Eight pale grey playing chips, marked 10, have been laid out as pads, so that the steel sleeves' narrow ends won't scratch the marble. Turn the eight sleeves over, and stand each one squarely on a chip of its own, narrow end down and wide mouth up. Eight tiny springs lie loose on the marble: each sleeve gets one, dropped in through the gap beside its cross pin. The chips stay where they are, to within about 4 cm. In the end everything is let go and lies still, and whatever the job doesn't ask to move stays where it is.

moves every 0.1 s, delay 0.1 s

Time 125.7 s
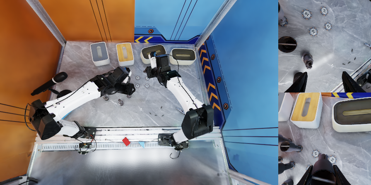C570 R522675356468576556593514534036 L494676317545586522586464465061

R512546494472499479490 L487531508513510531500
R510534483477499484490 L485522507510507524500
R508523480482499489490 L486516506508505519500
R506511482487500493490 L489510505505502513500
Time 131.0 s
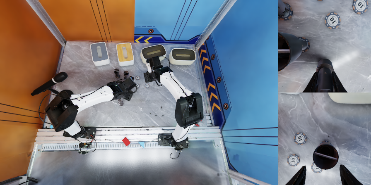C570 R526691347482590539594505533059 L488699317523594526590489458024

R481430478536497534500 L516433499487484457490
R479433476535496535500 L520428501488485454490
R479432473535493535500 L521425500487488453490
R478429471535491536500 L520423499486490453490
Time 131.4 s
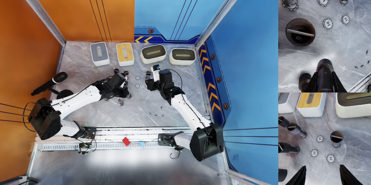C570 R524676334458566562590522537059 L487688316547586521588456479024

R478425468535488535500 L520418499485493452490
R479423465535486535500 L520413498485496452490
R479422461535484533500 L520407495485501451490
R479422456535482532500 L519401493485505451490
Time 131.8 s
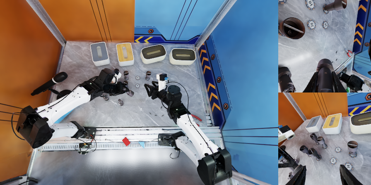C570 R520661322437529572577537552059 L489674315573567516568426502024

R477422454535481530500 L516396490485510452490
R475422453535479529500 L513392488487514453490
R472433464531481524500 L510399486491517460490
R473444474527484521500 L507406485495519466490
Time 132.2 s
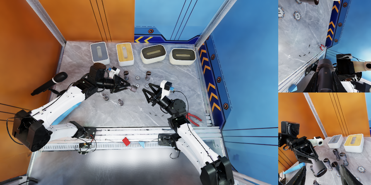C570 R514645310423491563556539573059 L492656316592538507536409520024

R479459486521489515500 L504420484500517474490
R487469491517492512500 L502430487504514479490
R496473493514496508500 L501442491507511484490
R498477493511497506500 L499451494509508487490
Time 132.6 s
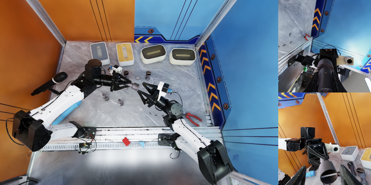C570 R507638307419472552542534584059 L494645314598521496521406528024

R499480493508498504500 L498456496510507489490
R498485495506498503500 L498459497511506489490
R498489496504498502500 L498460497511505490490
R498490497504498502500 L499461497511505490490
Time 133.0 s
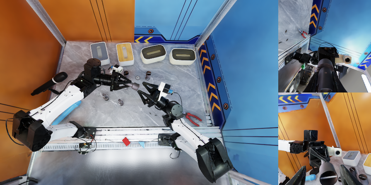C570 R507635306420467550541531586059 L494642313598518494519406529024

R498492498503498501500 L499466497510504491490
R498493499 L498475497508503494490
R499495500 L498486497505502497490
L498493497503501499490
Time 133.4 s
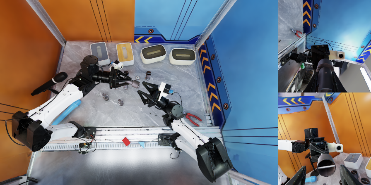C570 R506633305419465548539529587059 L494635313599511491513403521024

L499496498
hold
hold
L500502501
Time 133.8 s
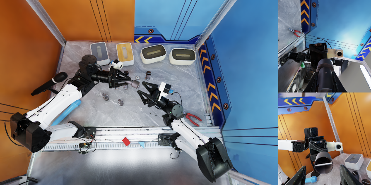C570 R506633305419464547538529588059 L494633312599510490512402519024

L500503501
L500502501
L500502501
hold
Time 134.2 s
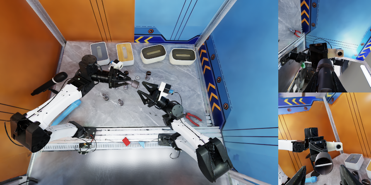C570 R506633305419464547538529588059 L494633312599511490512402518024

hold
hold
hold
hold
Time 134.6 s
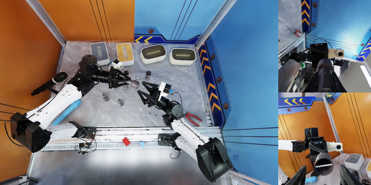C570 R506633305419464547538529588059 L494633312599511490513403519024

hold
hold
hold
R495500503500500500494
R490500506500500500494
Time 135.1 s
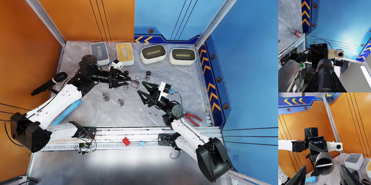C570 R506633305419465547538529588058 L494633313599511491513403519024

R488499507
R492498505
R495496504502502501500
R496496504502502501500
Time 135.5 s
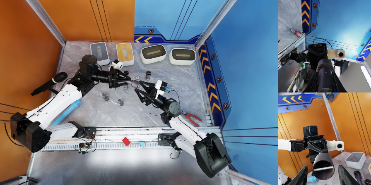C570 R503634307418466546537531588054 L494633313599511491513403519024

R494495504503502501500
R494495504503502501500
R494495504503502501500
R496494503503502501500
